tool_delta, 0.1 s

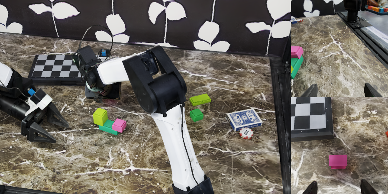R -125 874 998, 6 75 66, 100 -1 -8, 59. L -248 862 810, 88 26 -40, -42 -1 -91, 62. Camera 937, 0 67 74, 100 0 0

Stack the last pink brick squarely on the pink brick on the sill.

R510502499497504501501 L500500500500500500501
